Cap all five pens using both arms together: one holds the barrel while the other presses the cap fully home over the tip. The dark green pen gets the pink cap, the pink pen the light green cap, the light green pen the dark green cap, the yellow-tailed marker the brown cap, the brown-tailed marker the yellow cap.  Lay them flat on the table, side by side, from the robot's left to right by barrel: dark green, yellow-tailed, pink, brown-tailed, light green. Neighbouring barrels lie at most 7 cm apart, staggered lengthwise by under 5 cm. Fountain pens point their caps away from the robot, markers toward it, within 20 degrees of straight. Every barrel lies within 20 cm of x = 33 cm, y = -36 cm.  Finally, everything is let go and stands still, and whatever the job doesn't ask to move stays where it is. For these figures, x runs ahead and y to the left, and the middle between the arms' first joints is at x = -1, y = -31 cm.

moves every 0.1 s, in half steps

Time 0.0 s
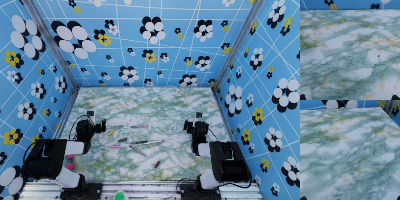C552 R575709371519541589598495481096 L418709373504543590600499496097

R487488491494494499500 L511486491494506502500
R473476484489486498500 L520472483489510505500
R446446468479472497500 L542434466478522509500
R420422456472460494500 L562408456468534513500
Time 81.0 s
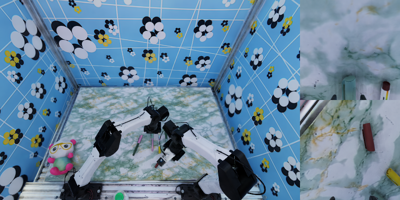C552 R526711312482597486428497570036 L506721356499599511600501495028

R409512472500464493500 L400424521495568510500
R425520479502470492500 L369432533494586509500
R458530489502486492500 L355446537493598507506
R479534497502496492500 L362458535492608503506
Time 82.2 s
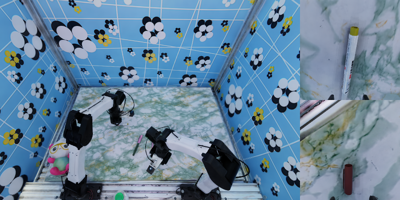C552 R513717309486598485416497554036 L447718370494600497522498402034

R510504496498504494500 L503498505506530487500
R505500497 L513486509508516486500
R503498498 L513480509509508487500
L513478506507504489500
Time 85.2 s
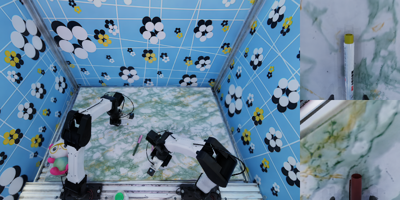C552 R514724308488598485417499555036 L448721371500600501512501401034

R496532505 L498552497
R497526502 L497546495
R497522499 L496540493495504503500
R499516498 L496534493494504502500
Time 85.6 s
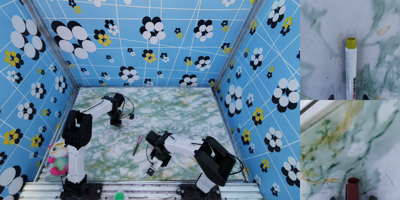C552 R514726309488598485417498555036 L448723371500600502512502401034

R500516500 L496532493494504502500
R502514499496502498463 L496532493
R502514499496502498463 L497532492
R499514498497500499485 L497528492
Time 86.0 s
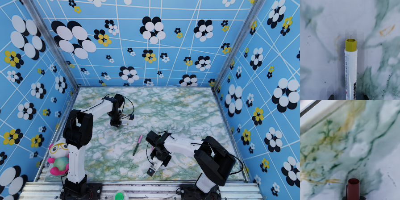C552 R514726308488598485417499555012 L448726371500600501512501401034

R498512501497500499488 L498518494
R499508498497500499488 L498512494498502501466
R500504500499500498488 L498512494498500501466
R500478500 L501512497500500500488
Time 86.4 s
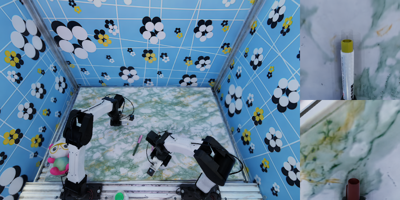C552 R514726308488598484417499556012 L448726371500600500511500401009

R500454500 L498510497498500501493
R490428499492524505490 L498506497498500501493
R478406499484548512490 L498502497498500501493
R465416494472578520490 L498476497
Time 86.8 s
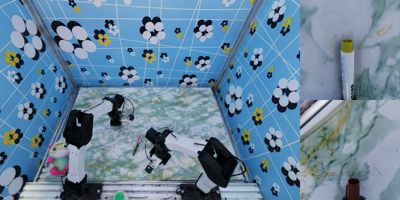C552 R512719309483597482424499565012 L448726371500600500511500401009

R459436488460598523490 L498452497
R455458481446608523490 L507426481504474500493
R449468483438612522490 L516400469508446497493
R443472484431612522490 L526404448514412491493
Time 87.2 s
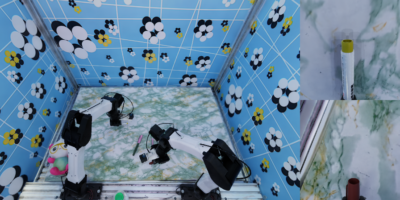C552 R507715306465590473465514593012 L448721368500600500524500403009

R436468488425610524490 L533414432516388488493
R430466494420606522490 L539440423513372483493
R427464497412600522490 L544458432512362478493
R423464501407592518490 L546464442513358473493
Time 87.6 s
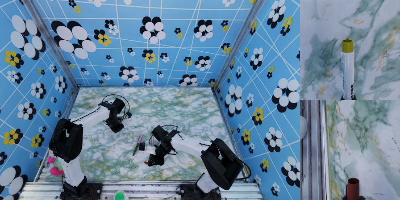C552 R499714304443575465512549586012 L452716354502600503573500431009

R424468503402584517490 L550464445514354470493
R427472508407568514490 L552460448514354465493
R432470512413556512490 L554460447511354462493
R438468525439538512490 L554462447507356458493
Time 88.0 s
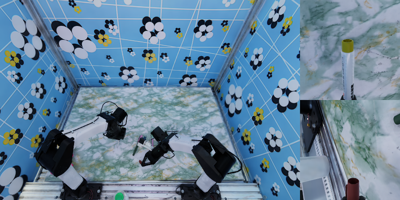C552 R491714303429557459536580548012 L458714342508599510599492491009

R445468533460526511490 L553464445501358457493
R459470528479514511490 L553468450499370458493
R468468525493508511490 L550470452496384460493
R477468519500504512490 L546472461499414468493
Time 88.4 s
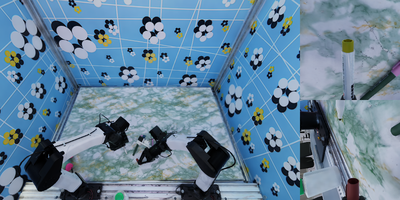C552 R487713305425550457539586533012 L464713331517598514586479546009

R482472516502502511490 L545472469501438476493
R484474515504500510490 L534472486504460483493
R484476515505500508490 L519474500507474489493
R485478514505500508490 L507476507507482493493
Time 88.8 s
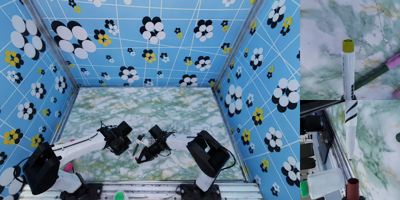C552 R485711306424549458537587532012 L469713327520597515575475561009

R492486510503500505490 L504476510508490495493
R498492504 L501476509510492496493
R499496503 L501476509510494496493
L503478508510496496493
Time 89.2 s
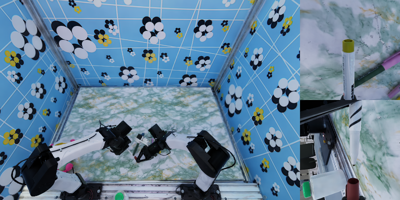C552 R484710307423548458536587533012 L469711328521596517572473563009

L503486505506498498493
L502494503
hold
hold
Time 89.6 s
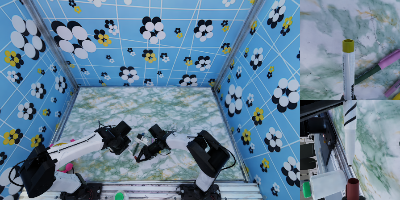C552 R484710307423548458536587533012 L469710329521596519572472564009

hold
R497494499497500502490 L507500496499502498493
R496492498494502502490 L511500491497502495493
R496492498494502502490 L509500492
R497494499 L507500493
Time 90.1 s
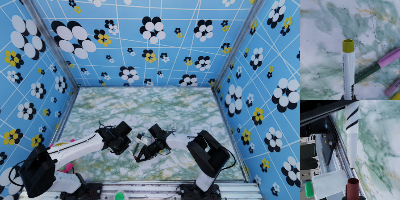C552 R484709307422547458536588531012 L469710328521596519572471563009

R497494499 L506500494
R497496499 L506500494
R497496499 L506500494
R497496499 L506500494
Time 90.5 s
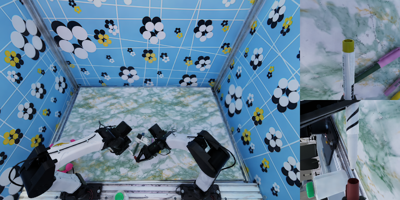C552 R484709307422546458536588530012 L469710328522596519572471563009

R497496499 L507500493
R497496499497502502490 L508500490497504495492
R497494502 L510500489495504496492
R497494502494504502490 L511500488495504496493
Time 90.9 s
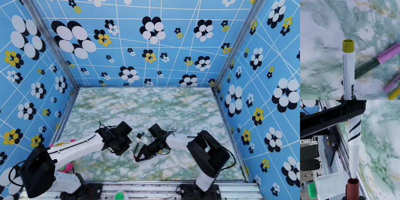C552 R483709308421545458535589529012 L471710327524596517572471563009

R497496499493504500490 L512500485495506496492
R497496499493504500490 L514500484494506494492
R491498508493502497490 L508500490495504496492
R485500517492502495490 L503502493
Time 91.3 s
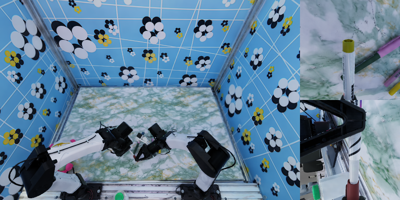C552 R483708308421544458537590525012 L473710325527595515572470562009

R479500527496500498490 L502502496
R475504532
R476506534504498502490 L497504499
R477506536508498505490 L497504499
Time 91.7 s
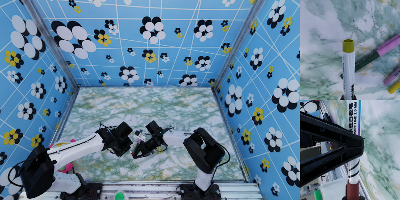C552 R480708312422545457537589525012 L472709326527595515573470562009

R475504542511500507490 L499504498
R472502549511500507490 L504504495
R471500551513502509490 L507504493
R470500554514502508490 L512502490495504496492
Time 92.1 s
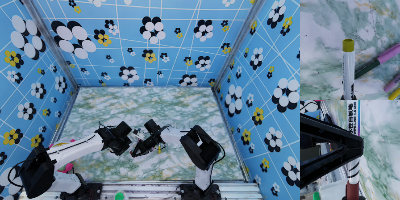C552 R478708314422544455535590527012 L470710327523596518572471563009

R476498548513504506490 L516502485493506493492
R479498546513506506490 L520502483493508493492
R482498542513506506490 L520502480492508491492
R483498541513506506490 L520502480492508491492
R483498541513506506490 L522502479492508491492
R483498541513506506490 L520502480492508491492
R483498541513506506490 L520502480492508491492
R482498540513506506490 L520502480492508491492
R482498540513506506490 L520502480492508491492
R482498540513506506490 L522502479492508491492
R492498524508506502490 L520502480492508491492
R503498508503508501490 L520502480492508491492
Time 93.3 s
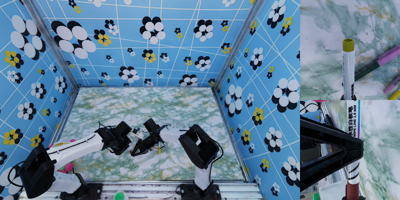C552 R477708315422543455535590527012 L470710328522596519571471564009

R511498491499508498490 L520502480492508491492
R522498474495508496490 L520502480492508491492
R523498473497506495490 L518502484493506493492
R522500474500504496490 L508502490495504496492
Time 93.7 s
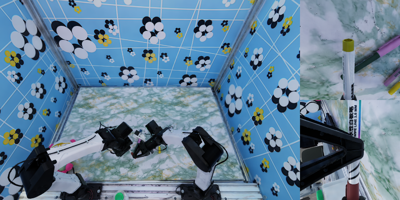C552 R480707312421543456537590522012 L473709325527595515572470562009

R514504484
R509506487 L495504503
R506506491507500500490 L492504505
R505506492507500500490 L492502505
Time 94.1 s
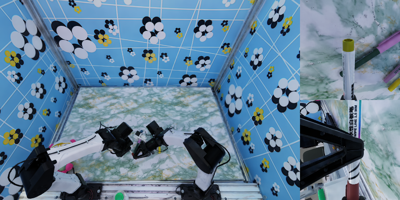C552 R480707311421543456538590520012 L473709324529595514573469562009

R506506494507500500490 L492502505
R506506494507498500490 L492502505
R506506494506498498490 L492504505
R506506494 L490502504
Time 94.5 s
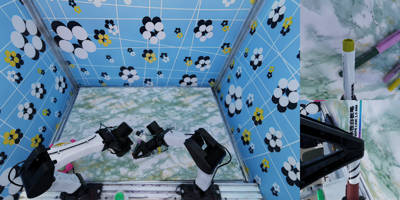C552 R481707311421543457538590521012 L474709325529595514573469561009

R506506494 L491502501
R504504495 L491502501
R504504495 L490502499
R504504495 L491502501
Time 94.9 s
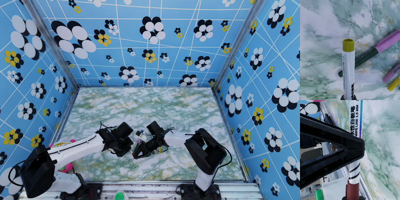C552 R481707311421544458538590522012 L474709325529595514573469561009

R504504495 L493502500
R504504495 L494502502
R504504495 L494502502
R504504495 L493502500
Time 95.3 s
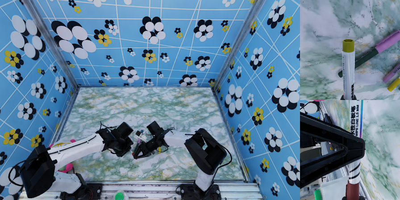C552 R481708311421544458538590524012 L474710325529595514573469561009

R504502495 L493500500
R502502496 L493500500
R502502496 L493500500
R502502496 L494500502
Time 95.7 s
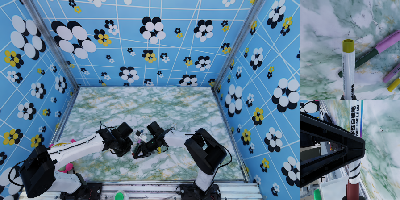C552 R481708311421545458537589525012 L474710325529595514573469561009

R502502496 L494500502
R502502496 L494500502
R502502496 L494500502
R502502496 L496500500
R502502496 L494500502
R502502496 L494500502
L496500500
R501500497497502499520 L494500502
R499500498497500499520 L494500502
R502500499496502498516 L496500500
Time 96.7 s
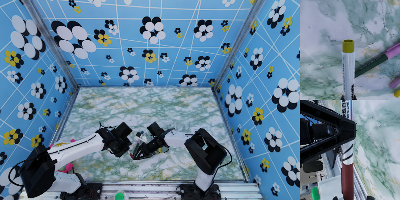C552 R482709310422545457538589524031 L470711324523597512573474564009

R495492508 L519494504505504492492
R517480513 L519490504506516494492
R540470515 L509488504506526501492
R577458513517506501500 L532490525504554514492
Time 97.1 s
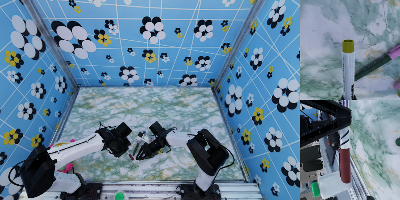C552 R487707310422546457539589525031 L469711324521597511577476559009

R602452509535510499500 L557492545501576528492
R616454512560512490500 L591504565500588533492
R618462525581516482500 L601516566497592533492
R616472541594518469500 L596530551494580528492
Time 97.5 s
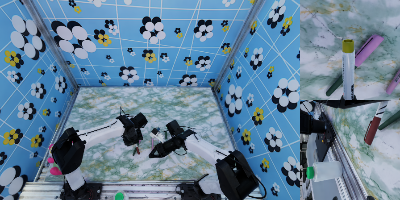C552 R505697311419555479540577549031 L484712337509599505596490526009

R621482549596520458500 L585538541493566523492
R621486556591522450500 L560548524495546518492
R625486559587526443500 L546552513496534512492
R612490554572526442500 L527548502497522507493
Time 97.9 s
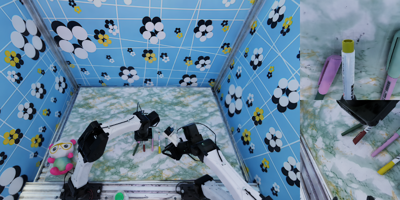C552 R522692316431570518556536575031 L494720342500600501600500505009

R603490551563526446500 L522542501498514501492
R582492547545524455500 L519526500499508498492
R566494544534522464500 L520516502502506496492
R542494537521520477500 L519510500502506496492
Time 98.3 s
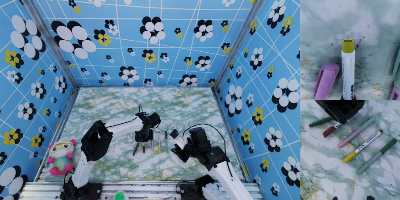C552 R533692319448576538564505577031 L494723342498600500600502503009

R526492533513518487500 L519508500501506494492
R516490530508516495500 L518508498501506494492
R510488527506514498500 L518508498501506494492
R507486526506514501500 L517514497
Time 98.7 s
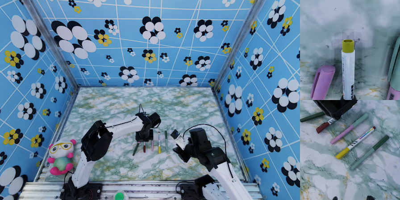C552 R535692320452578541565500576031 L495724343499600502600501501009

R504486526506514501500 L511520495
R503484524507512503500 L504518495497502499520
R499482522508510505500 L500514496496500500520
R498484515506506506500 L498506494496500500516
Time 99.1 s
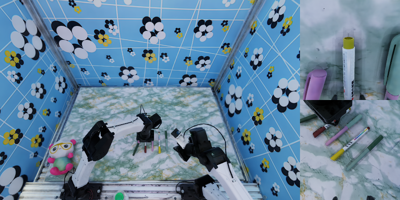C552 R536692322454577544568499573031 L496725343500600502600500500027

R498486511505504504500 L498500494
R497490507 L500468496
R498492504 L500440496
R498494501 L488404484508516490500
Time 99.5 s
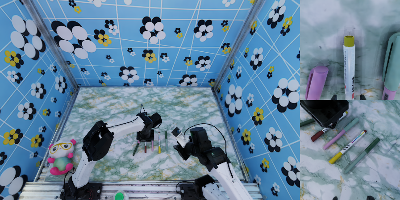C552 R536691323454576546570499572031 L496723343500600502600500499028

R498496501 L474380469519532481500
L450372447537554472500
L446372444555572463500
L449390449568580462500
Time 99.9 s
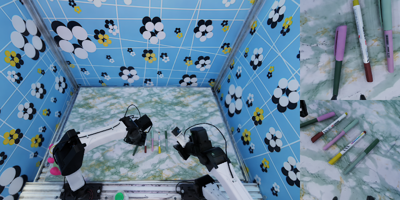C552 R536690323454576547570498572031 L485706332513598514596492473028

L460404459575584462500
L474416474576574466500
L481424481572564471500
L494434494560548479500
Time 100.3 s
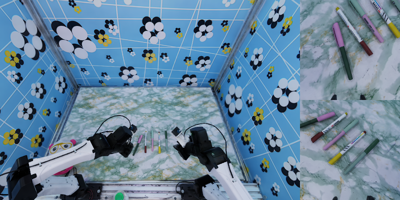C552 R536690323454576547570498572031 L476696323535587535579493439028

L499446498549536483500
L508460505533524489500
L509474506522514491500
L513480509514508491500
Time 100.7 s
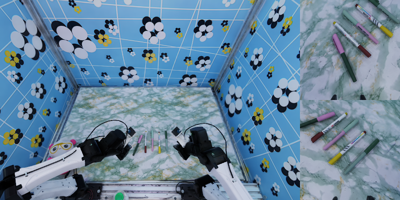C552 R536690323454576547570498572031 L475693322542581542570500429028

L511482507511504491500
L510482505508502490500
L510482505508500490500
L508484505506500491500
